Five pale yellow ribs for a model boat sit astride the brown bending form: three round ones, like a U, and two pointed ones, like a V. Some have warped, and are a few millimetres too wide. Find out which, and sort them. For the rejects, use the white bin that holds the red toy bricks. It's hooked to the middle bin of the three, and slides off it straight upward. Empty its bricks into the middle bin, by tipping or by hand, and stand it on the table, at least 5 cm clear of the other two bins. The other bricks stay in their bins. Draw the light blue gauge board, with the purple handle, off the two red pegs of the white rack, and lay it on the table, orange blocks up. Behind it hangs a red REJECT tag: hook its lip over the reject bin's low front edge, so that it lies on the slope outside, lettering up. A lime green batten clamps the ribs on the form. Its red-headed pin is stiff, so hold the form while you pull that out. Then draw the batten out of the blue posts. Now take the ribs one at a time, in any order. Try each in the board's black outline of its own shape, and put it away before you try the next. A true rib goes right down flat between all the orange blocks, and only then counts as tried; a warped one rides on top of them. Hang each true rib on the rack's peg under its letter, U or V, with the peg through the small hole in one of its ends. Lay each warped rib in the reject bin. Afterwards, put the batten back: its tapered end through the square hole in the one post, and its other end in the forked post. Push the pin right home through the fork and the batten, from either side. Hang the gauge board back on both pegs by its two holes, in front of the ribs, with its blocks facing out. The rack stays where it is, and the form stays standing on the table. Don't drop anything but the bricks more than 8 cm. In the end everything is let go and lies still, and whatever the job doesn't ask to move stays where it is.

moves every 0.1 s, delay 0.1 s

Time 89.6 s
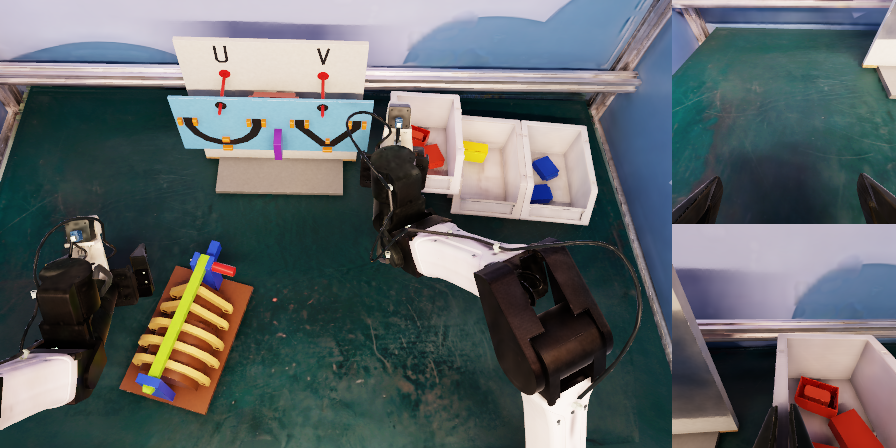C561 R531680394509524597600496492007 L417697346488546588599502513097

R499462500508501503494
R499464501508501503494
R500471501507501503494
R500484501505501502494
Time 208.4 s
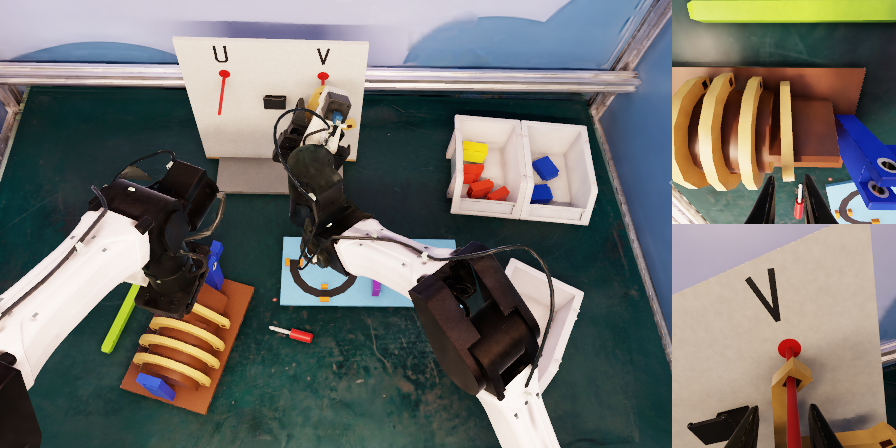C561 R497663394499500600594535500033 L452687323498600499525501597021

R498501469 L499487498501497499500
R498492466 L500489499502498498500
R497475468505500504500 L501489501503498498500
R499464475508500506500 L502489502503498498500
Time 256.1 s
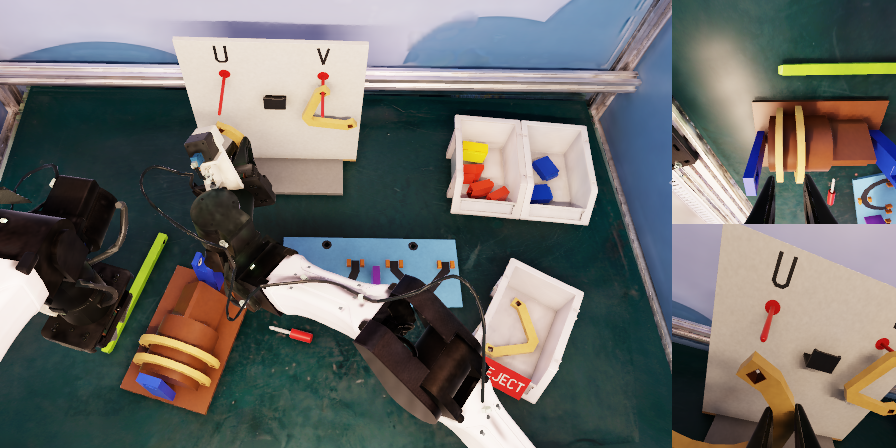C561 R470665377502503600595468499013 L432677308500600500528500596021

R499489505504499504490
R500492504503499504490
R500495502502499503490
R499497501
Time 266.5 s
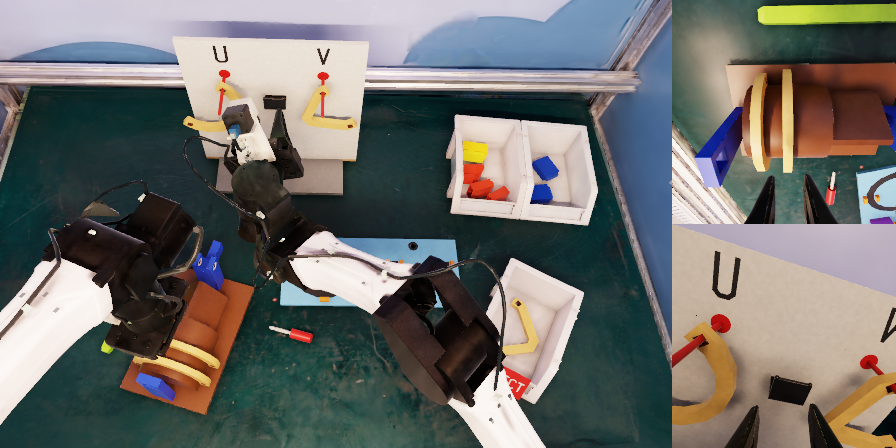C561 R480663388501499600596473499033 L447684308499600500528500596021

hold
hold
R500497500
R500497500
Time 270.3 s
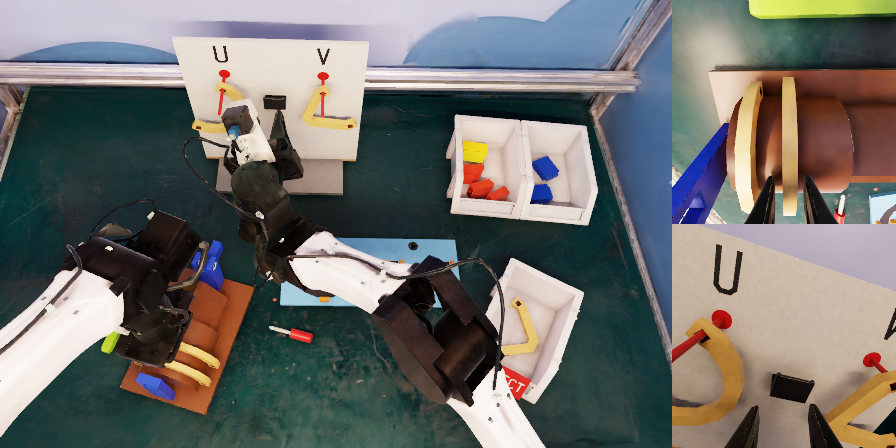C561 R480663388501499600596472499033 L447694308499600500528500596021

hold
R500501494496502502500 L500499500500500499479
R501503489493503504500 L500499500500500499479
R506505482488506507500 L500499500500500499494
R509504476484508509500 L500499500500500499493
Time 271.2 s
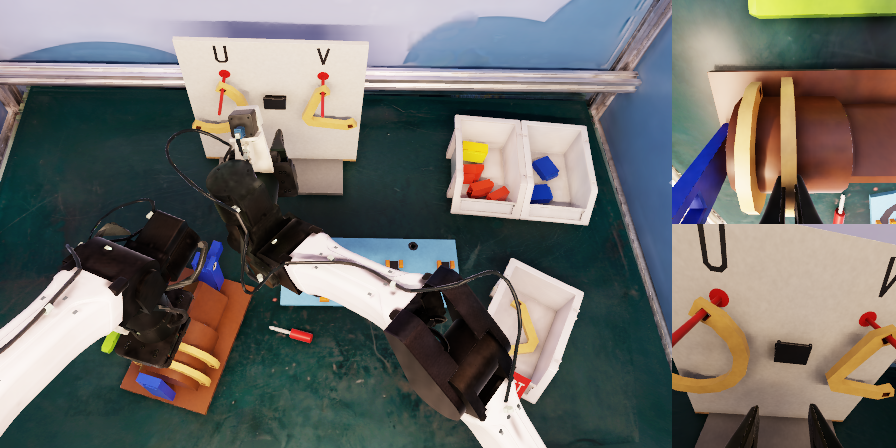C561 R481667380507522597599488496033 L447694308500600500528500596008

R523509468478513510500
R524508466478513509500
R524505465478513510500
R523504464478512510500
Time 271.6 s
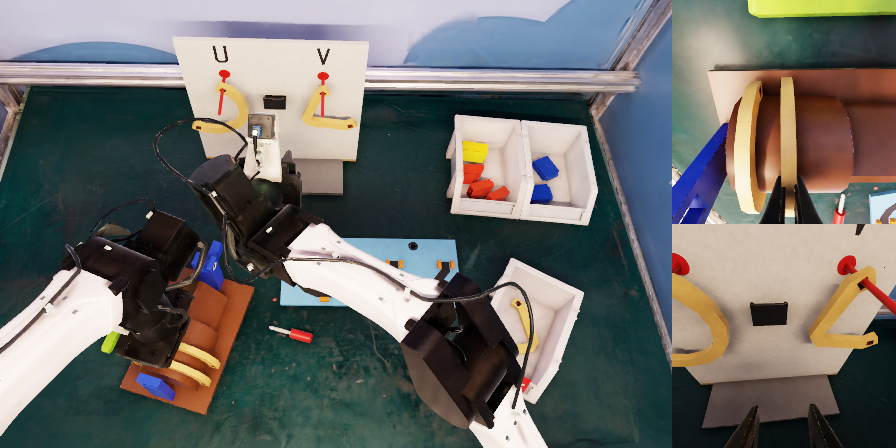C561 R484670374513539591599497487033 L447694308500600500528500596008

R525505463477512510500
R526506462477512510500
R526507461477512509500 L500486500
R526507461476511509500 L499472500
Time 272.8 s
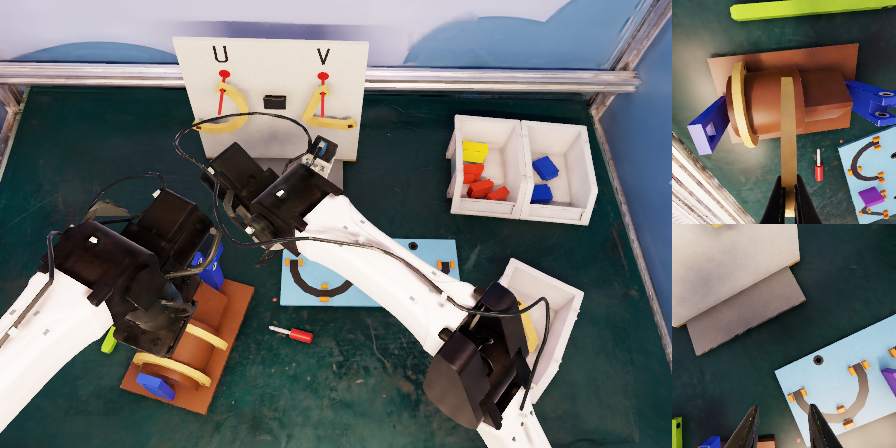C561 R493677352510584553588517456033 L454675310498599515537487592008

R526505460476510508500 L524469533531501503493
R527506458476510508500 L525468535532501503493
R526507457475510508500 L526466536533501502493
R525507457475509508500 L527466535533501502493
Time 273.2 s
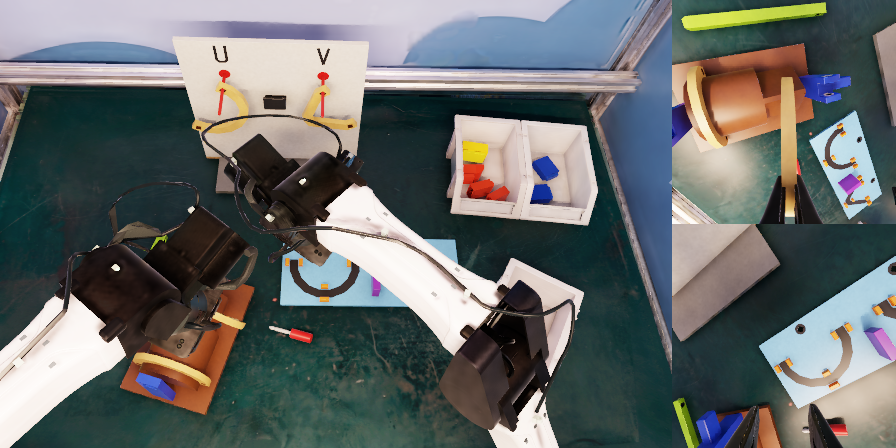C561 R496678345502594535581519444033 L461670314495593538544468584008

R524507458475509509500 L527466534534501501493
R524507457475509509500 L528474529534500498493
R523506457475509509500 L528484525534499496493
R522504457475509509500 L530498517533497493493
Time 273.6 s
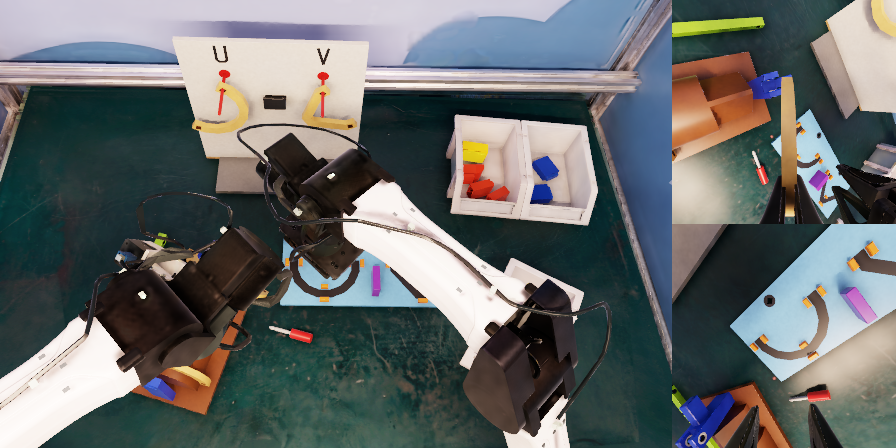C561 R501681337493599516573516433033 L469665320496579561550449570008

R521504457475509509500 L534504514534495489493
R517512458477508508500 L535508511533493485493
R514519460479507507500 L535507510533492482493
R509518467484505505500 L529499511528492482493
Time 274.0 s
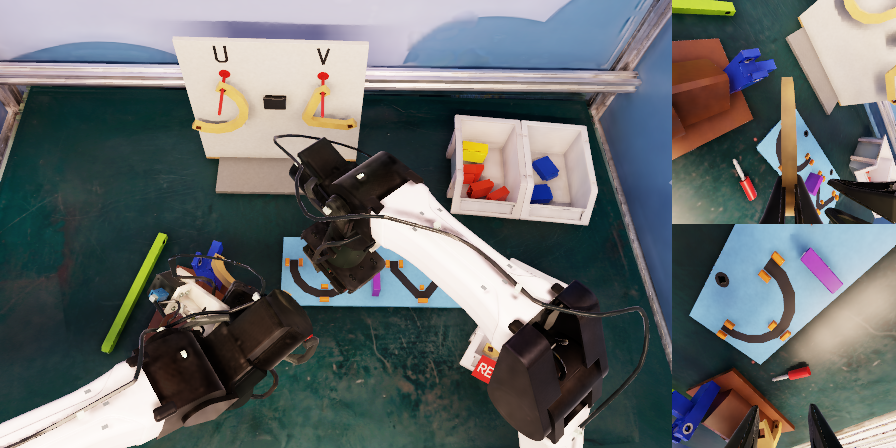C561 R505684329483599498565509424033 L477675319499563577550433555008

R504520475489502503500 L529503509527492482493
R500521481493501502500 L530505507527492481493
R502518483495500500500 L527505505524493483493
R504511484495500499500 L525504503522493483493
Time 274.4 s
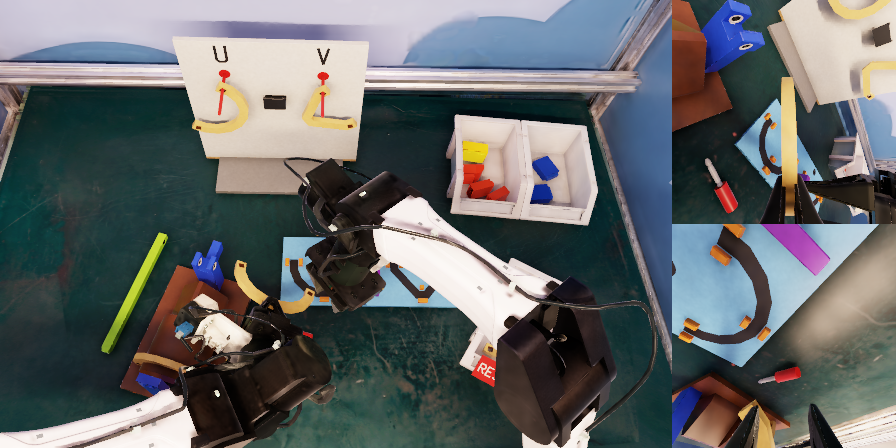C561 R504693324478597490561506421033 L485685319502545589544419540008

R506504486496500498500 L523496504522493481493
R507501484495499498500 L521496502520494482493
R509502482494499497500 L517498501518494485493
R510502481494499496500 L513492502514495487493
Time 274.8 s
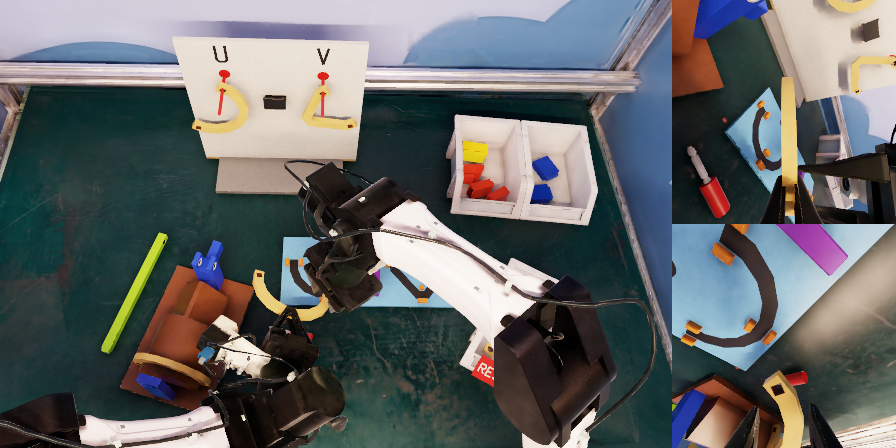C561 R503693325476597492561509421033 L490690319504532595534410528008

R511502481494499496500 L511491501513495489493
R510500483495499496500 L509492500511496490493
R508499487496499497500 L509494500511496491493
R505499492497499498500 L507497499509496493493
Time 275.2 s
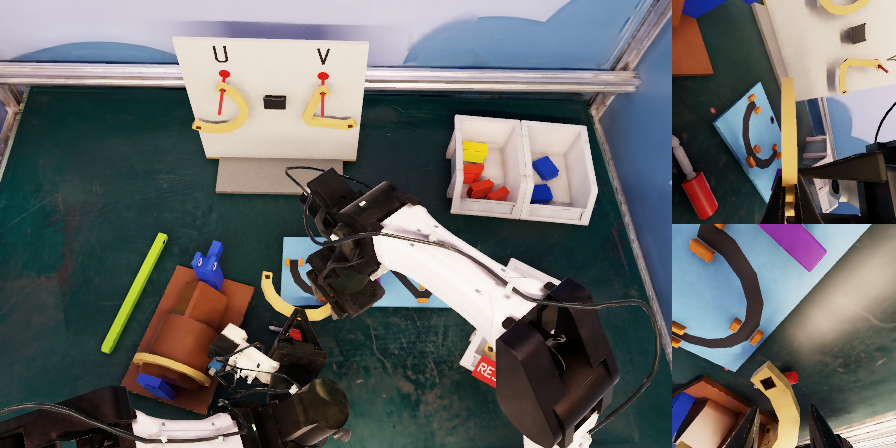C561 R504694323478597489561505421033 L493690319504524597528407522008

R503499496 L506498498508496494493
R502500498 L506499498508497494493
L506498498507497494493
L504497498506497495493
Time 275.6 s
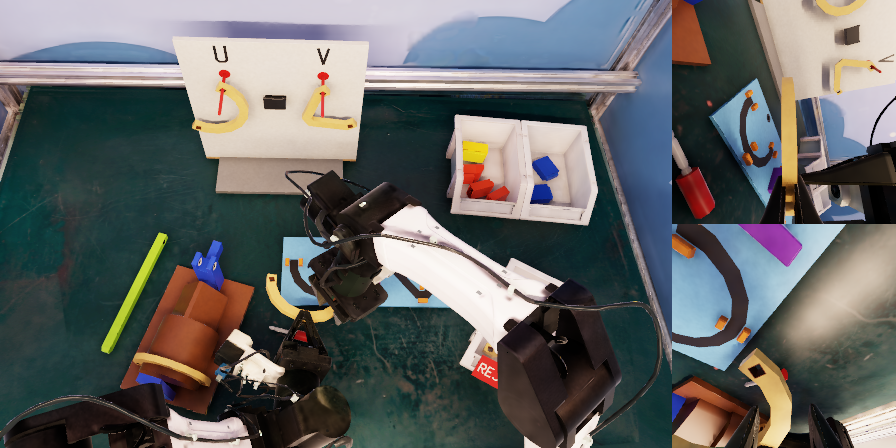C561 R505693321479597487561503421033 L495692319504519598526405518008

L502495499505498495493
L502494499504498496493
L501497499503498497493
L500498499503498498493
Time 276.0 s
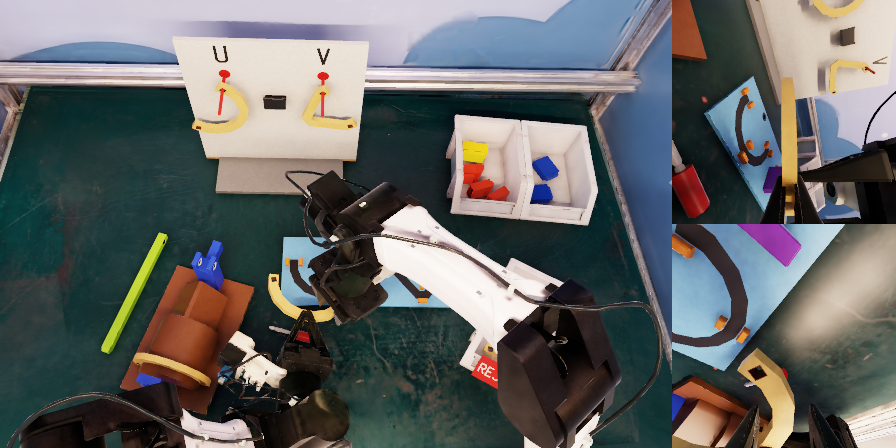C561 R505693321479597487561502421033 L495691319504516599523404515008

L501499499
L501498499
L501498499
hold
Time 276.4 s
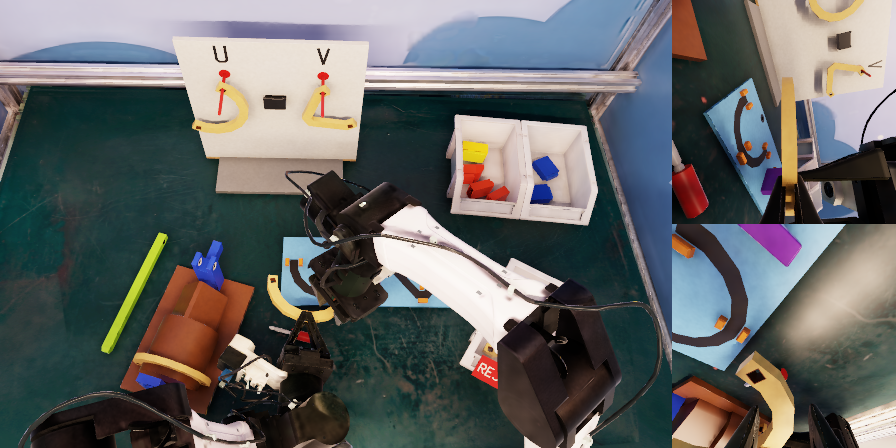C561 R505693321479597487562503421033 L495691318502514599521403513008

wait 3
R500499501
R500498500499500499500
R500498500
R500498500
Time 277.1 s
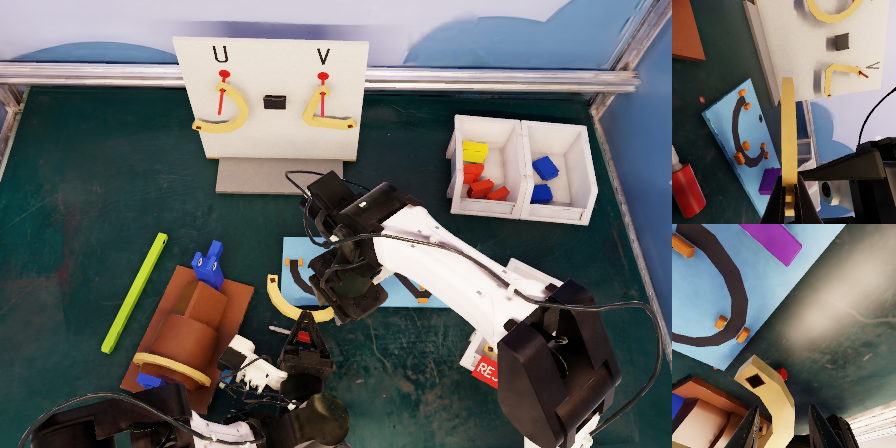C561 R505693321479597487562502421033 L495691318502514599521403513008

R499498502
R499498502
R499498502
hold
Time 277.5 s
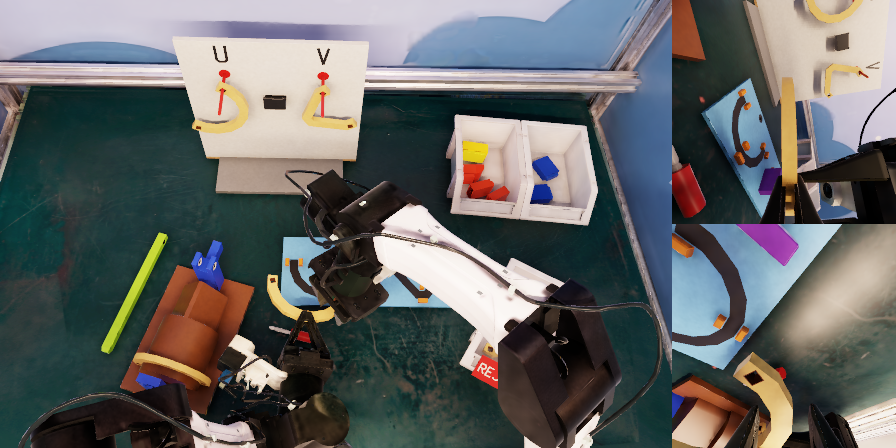C561 R505693321479597487562502421033 L495691318502514599521403513008

hold
R500502500
R500503500
R500503500
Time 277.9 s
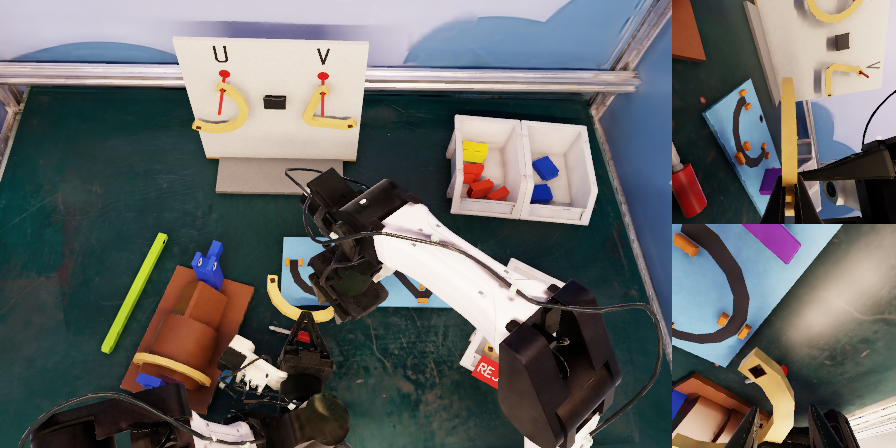C561 R505692321479597487562502421033 L495691318502514599521403513008

R500503500
R500503500
R500503500
R500503501
R500503500
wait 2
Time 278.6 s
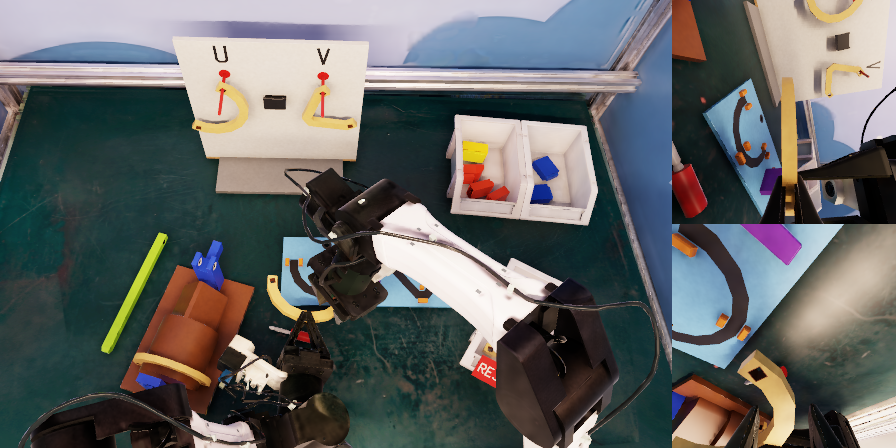C561 R505693321480597486562502421033 L495691318502514599521403513008

hold
R500500500500501500467
R500500500500501500467
R500500501500500500486
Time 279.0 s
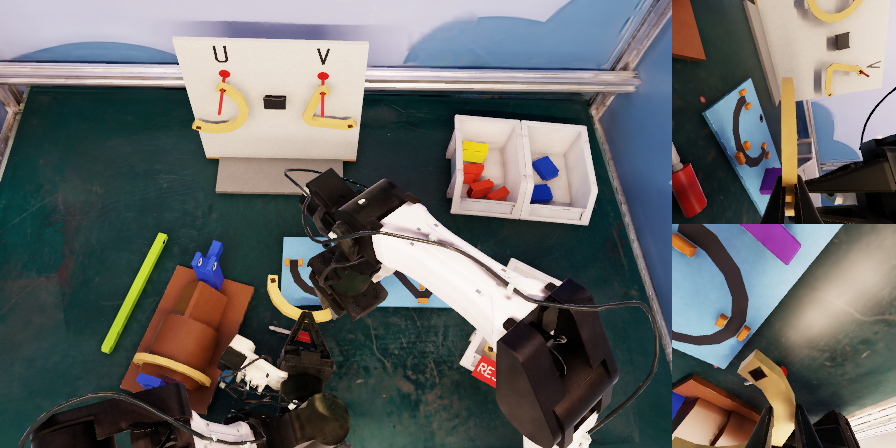C561 R505693321480597486562501421014 L496691318502514599521403513008

R500500501501500500488
R500500501501500500488
R500500501501500500488
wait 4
L500500500500500500514
L500500500500500500514
L500500500500500500512
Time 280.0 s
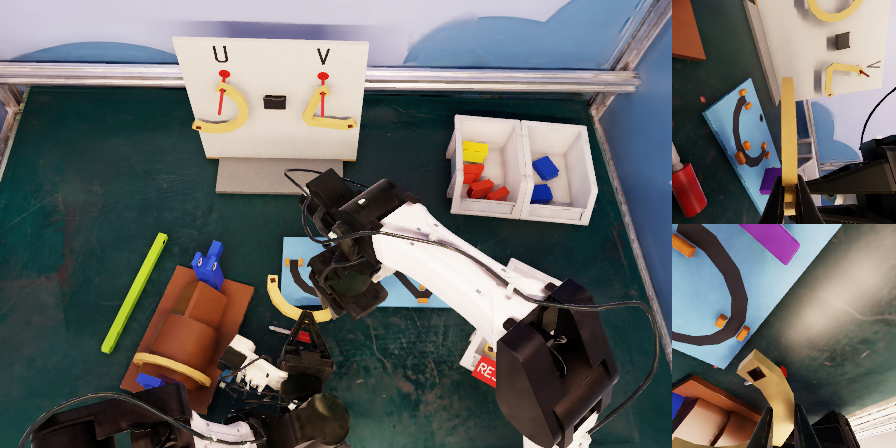C561 R505693321480597486562501421013 L496691318502514599521403513014

hold
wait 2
L497497490498500501500
L495495479497500502500
R504504511501500498490 L486490489490500505500
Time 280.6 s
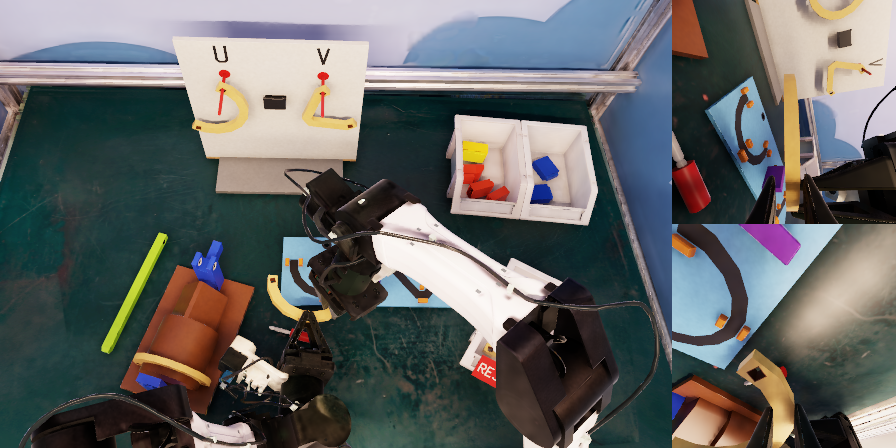C561 R505693321480597486562501421013 L496692317504515599523404514021

R507507524503500495490 L474485505485498508500
R512512535507498490490 L467488518481497511500
R517517544510497486490 L468495520478499514500
R518515534508497487490 L477504511481502513500
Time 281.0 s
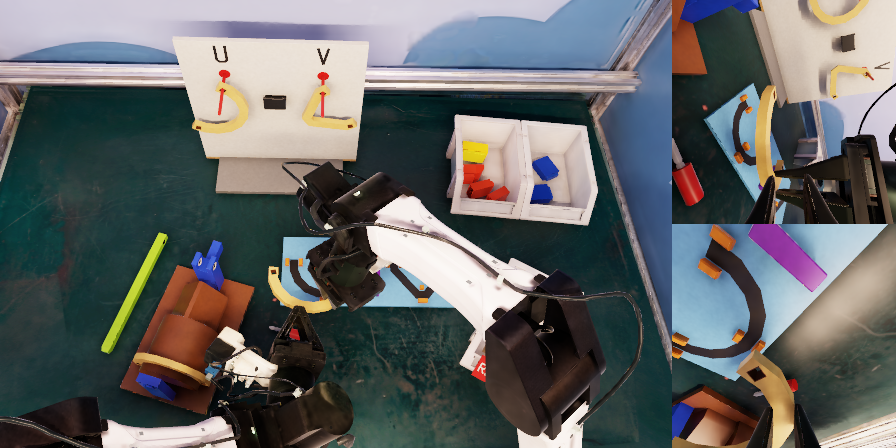C561 R506695327484598490562502422013 L492685318502527596525407526021

R518516529507497487490 L476506509479503514500
R517516527507497488490 L475502511477504514500
R513521521506498491490 L472494516475503514500
R509526516504499494490 L471490515475504514500
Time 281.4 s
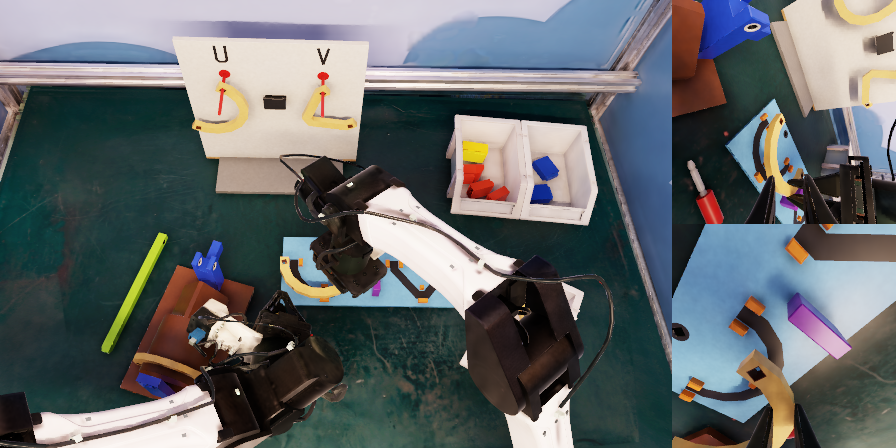C561 R510701335497600497565500424013 L484684325498548587536419546021

R506520511503500497490 L469495505473505513500
R505515508 L466501496471505513500
R504509506 L464503484470503509500
R504506506 L463503476470502505500
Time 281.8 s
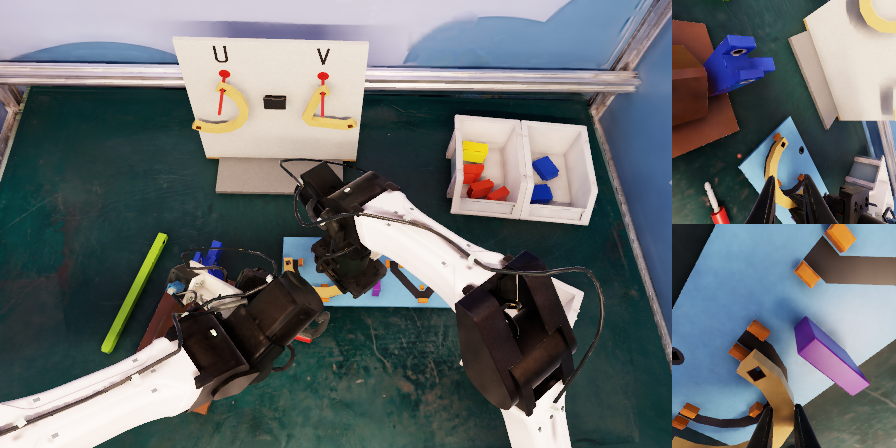C561 R511704336498600499565501424013 L476682329493568573543436564021

R505506505 L462504467470500501500
R505506504 L461504462470498499500
R505505503 L462504460471497497500
R503503502 L463503459471496496500
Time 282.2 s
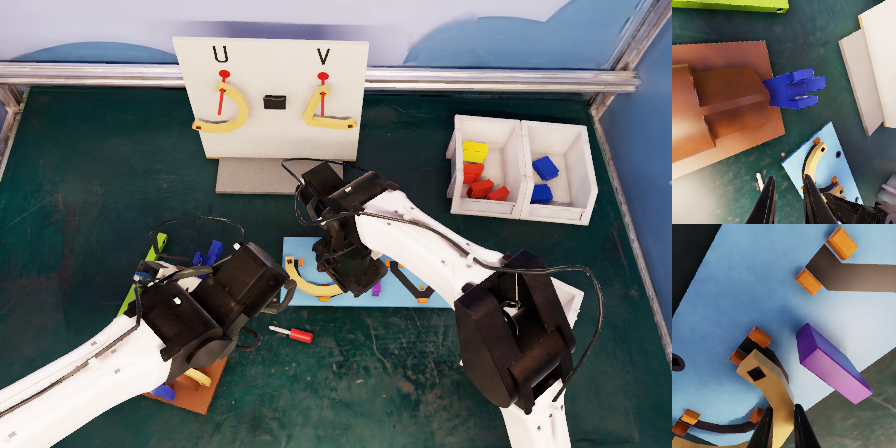C561 R511705337499600499565500424013 L466683322492584554541454578021

L464502458471495495500
L467501459472496495500
L476500466479498497500
L480499469481499497500
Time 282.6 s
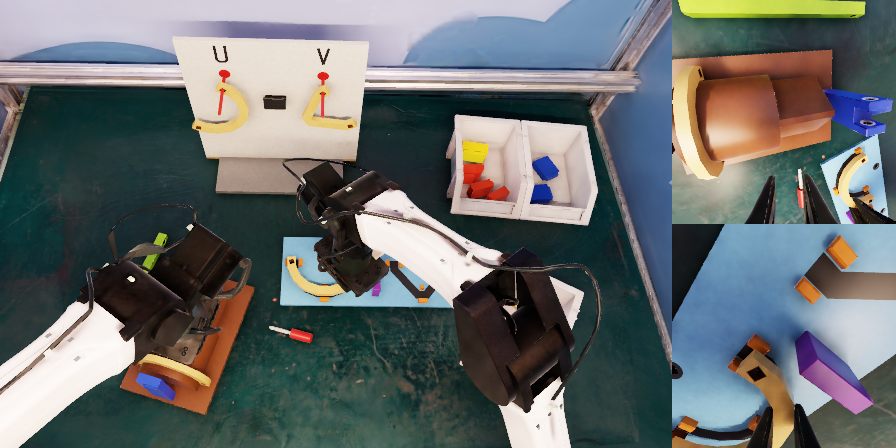C561 R512706338500600500565500424013 L456684314494595530533474591021

L482498472484499497500
L481497475485498497500
L483496477487499498500
L488496481490500498500
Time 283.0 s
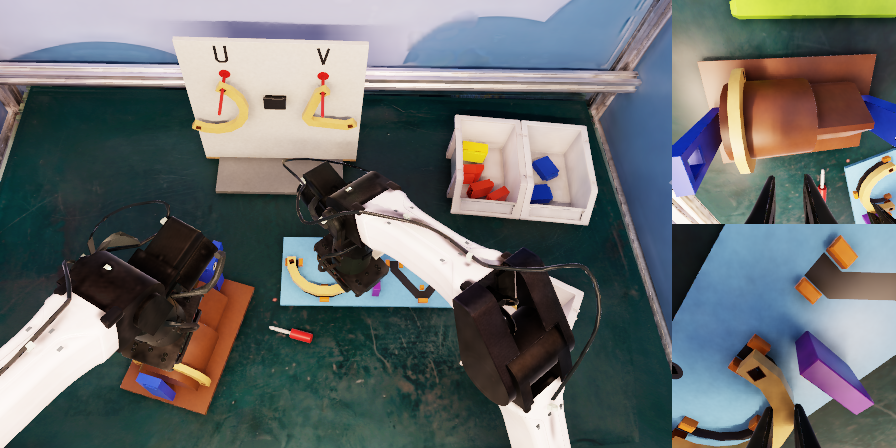C561 R512706338500600500565500424013 L451685308497599515530487594021

L490495483492500498500
L490495484492500499500
L489495484492499499500
L489495485492499499500
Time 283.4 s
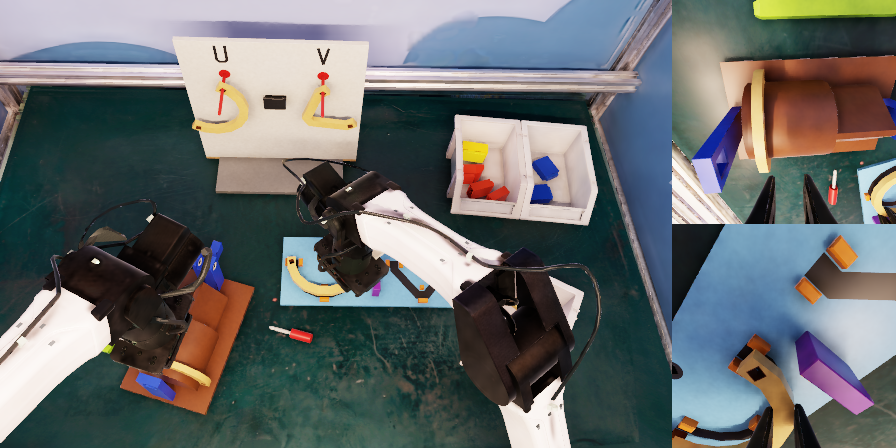C561 R512706338500600500565500424013 L449685305498600507529494595021

L489496484492499499500
L490496485493499499500
L492496487495500500500
L494496489496500500500
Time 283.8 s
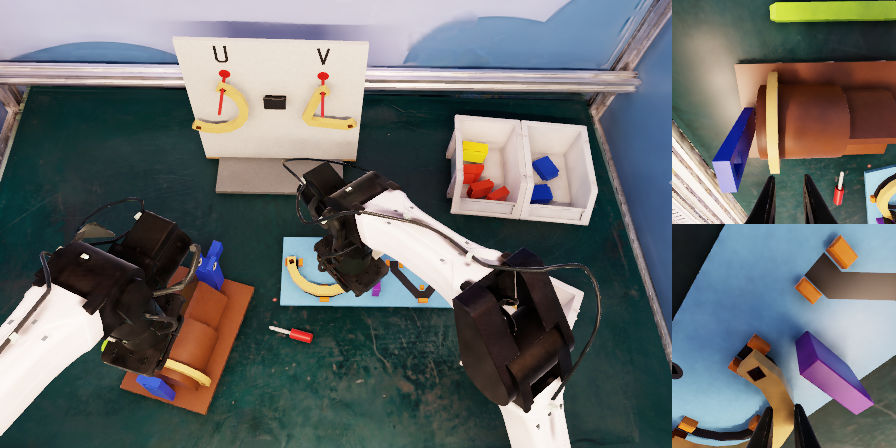C561 R512706338500600500565500424013 L447685303500600503528498596021

L495496490497500500500
L495496491
L495496491
L496497493
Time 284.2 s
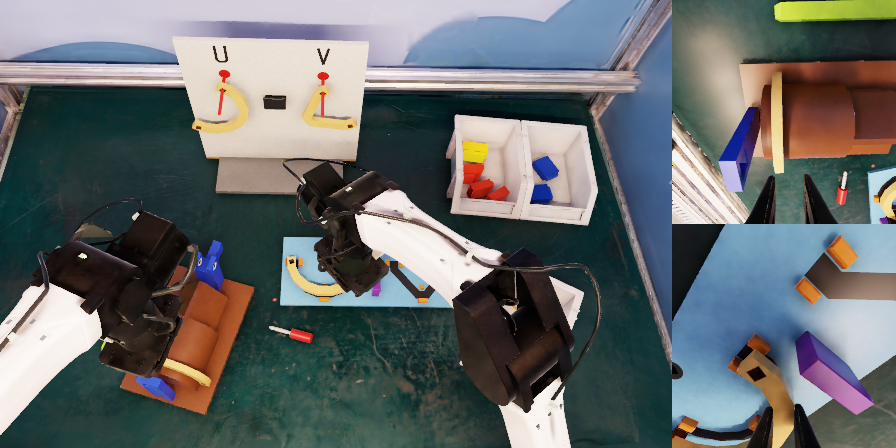C561 R512706338500600500565500424013 L446685303500600501529499596021

L497498495
L498499497
hold
hold
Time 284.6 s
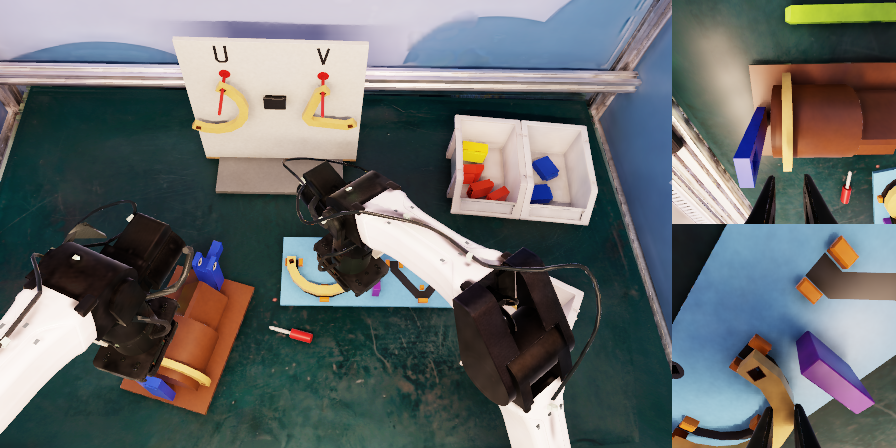C561 R512706338500600500565500424013 L445684301500600500528500596021

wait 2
R499501499500499499490
R498503498
R498504498
R498504498
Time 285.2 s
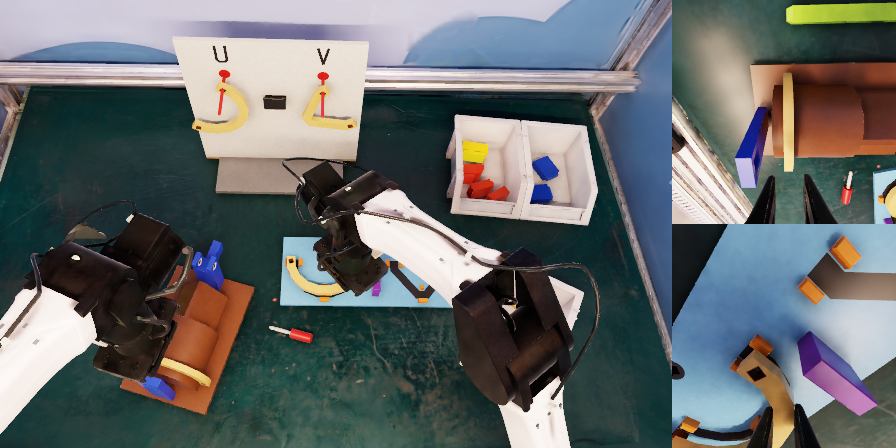C561 R512706338500600500565500424013 L445684301500600500528500596021

R499505498
R499506498
R499508498
R499510497
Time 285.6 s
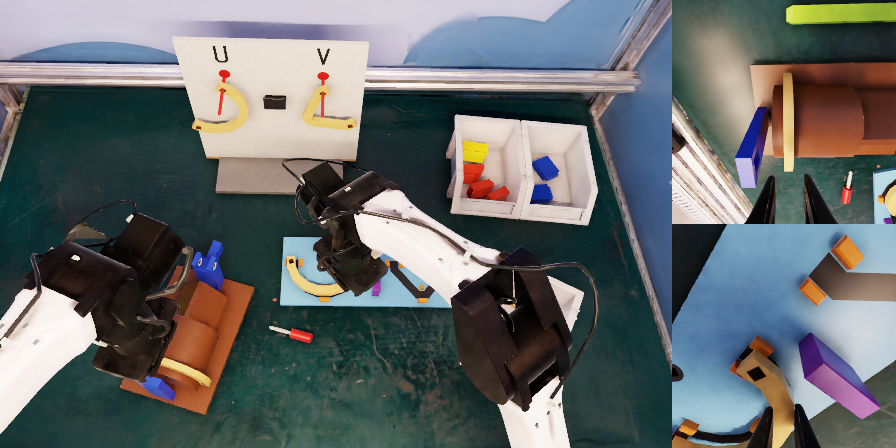C561 R512707338500600500565500424013 L445684301500600500528500596021

R499509497
R500509497
R500509496
R500509496
R500509496
R501509496
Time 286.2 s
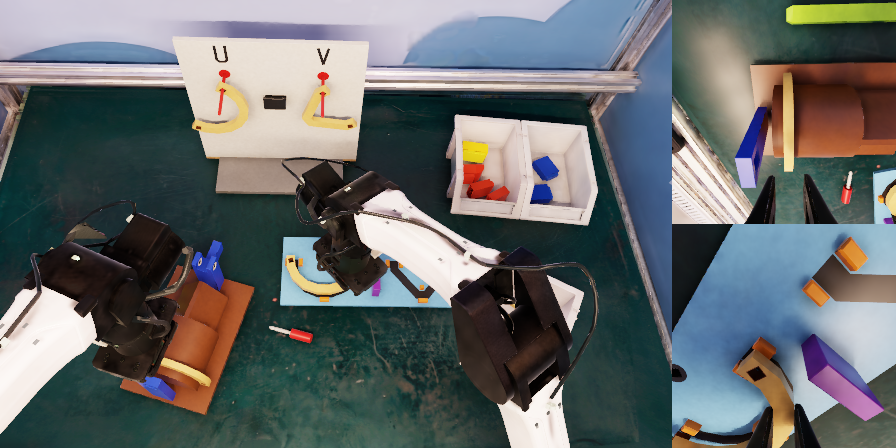C561 R512707338500600501565501424013 L445684301500600500528500596021

R500500500500500500490
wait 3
R500494499 L500511500
R500487499 L500521500
R505474498500498499490 L500529499
R509460498501496499490 L500531498
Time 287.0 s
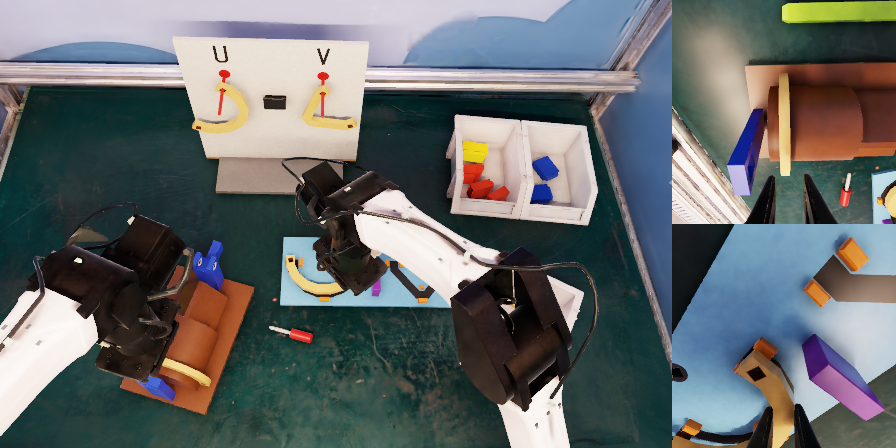C561 R511706339500600501565501424013 L445687301500600501528499596021

R511459497501496499490 L501525500
R524459493502492497490 L501518500
R535456491503488496490 L501512500
R543454490504485496490 L500509498
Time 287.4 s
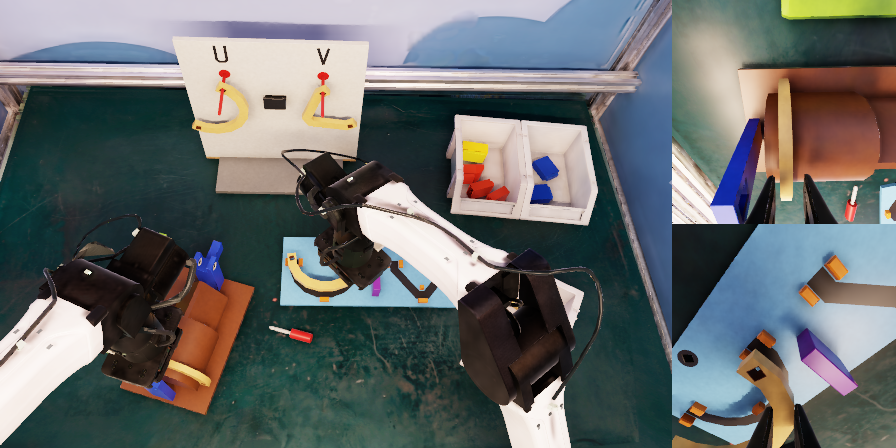C561 R514701338501600500569499428013 L446692302501600502528497596021

R547456488504482495490 L499509496497500501500
R547461487504481494490 L499509495496500501500
R545465486503480493490 L499509495496500501500
R544465486503480493490 L499508495497500501500
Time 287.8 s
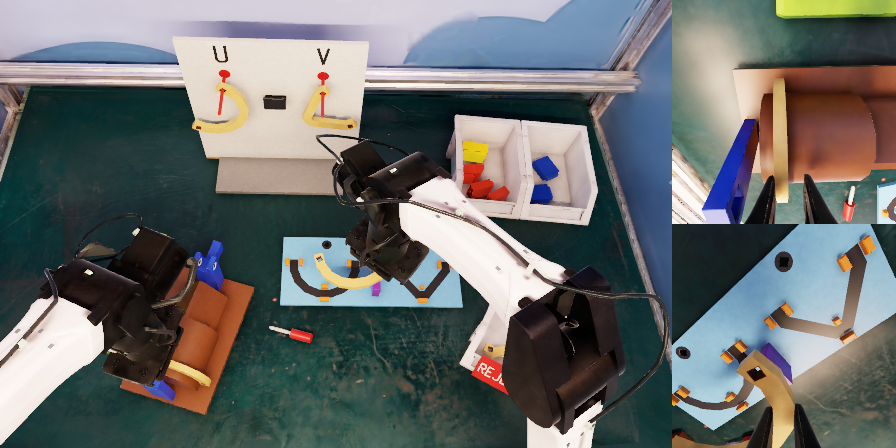C561 R526691337505600504579499439013 L446692302501600503528497596021

R545465486504479493490 L499505496
R545465486504480493490 L500502498
R546464486504480493490
R545465487504479493490
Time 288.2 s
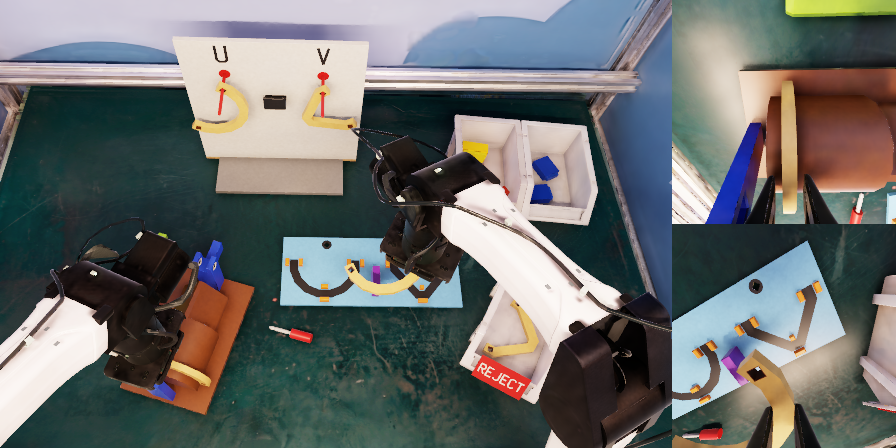C561 R539684334509599508589495454013 L445694301500600500528500596021

R545467486503479493490
R545468485503479493490
R544468484503479493490
R542468484503479493490
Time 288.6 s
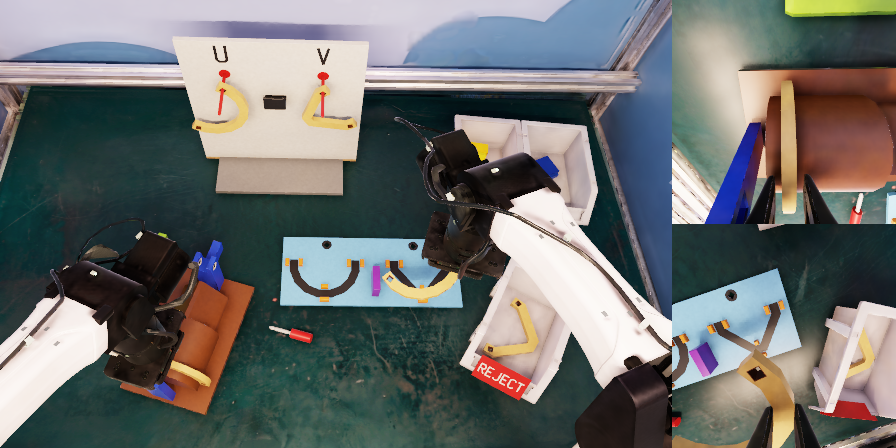C561 R552676332513598513595491471013 L445694301500600500528500596021

R543471484503479493490
R545474484503478493490
R542478484503479493490
R540489485503478493490
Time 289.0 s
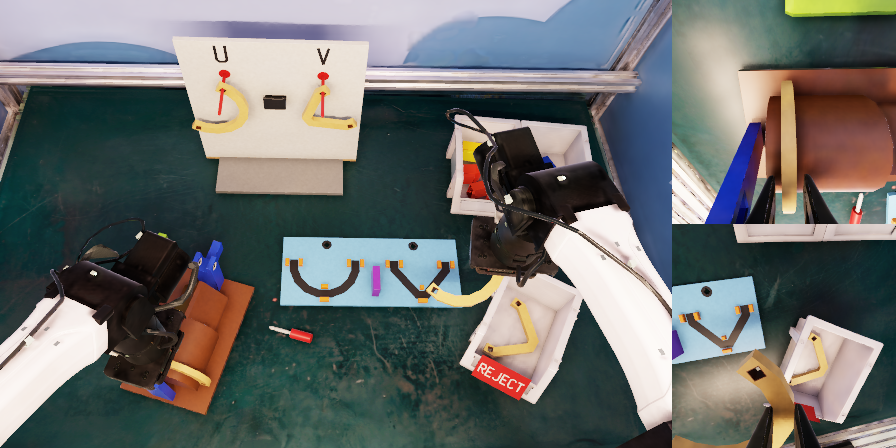C561 R565669329515597518598487487013 L445694301500600500528500596021

R539499486504477493490
R537505489504478493490
R533510494506479494490
R529513499508479495490
